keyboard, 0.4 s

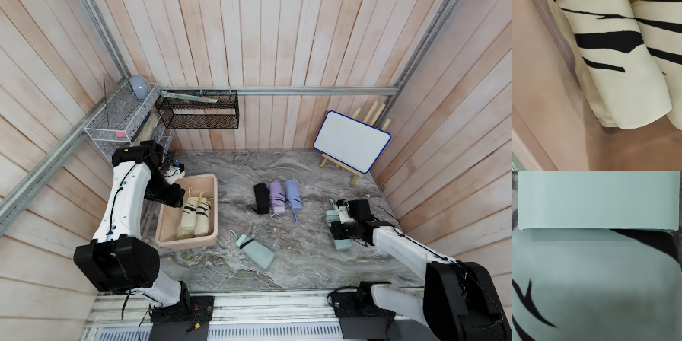R 352 781 315, -4 92 38, 100 0 9, 48. L -300 586 336, -1 100 6, 96 3 -29, 65. Camera 800, 0 77 63, 100 0 0

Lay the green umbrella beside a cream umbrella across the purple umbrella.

R> a5 r47 w5 q2 x44 L> x1
